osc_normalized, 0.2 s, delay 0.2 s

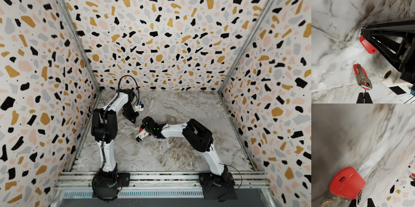R 352 144 20, 58 48 -66, 28 64 71, 13. L 337 203 103, -17 -20 -96, -60 -76 27, 2. Camera -144 77 874, 64 -3 -76, -1 -100 3

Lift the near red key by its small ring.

[0.000, 0.000, 0.000, 0.000, 0.000, 0.000, 0.90, 0.000, 0.000, 0.000, 0.000, 0.000, 0.000, 1.00]
